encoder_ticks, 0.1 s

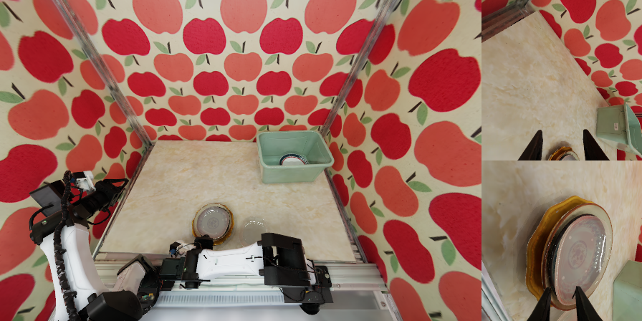R joints 90 114 84 -53 42 3, 115 86 79, 66 6 -75, 75 -14 65, 26. L joints 43 53 57 -45 43 -26, 263 385 266, 86 -14 -49, 32 -60 73, 40. Camera -53 -54 793, 63 0 -77, 0 -100 0
3067,3350,2998,1444,2521,2086,26,2534,2655,2691,1532,2540,1756,40

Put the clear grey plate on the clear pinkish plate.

3068,3327,3015,1404,2517,2111,26,2534,2655,2691,1532,2540,1756,40
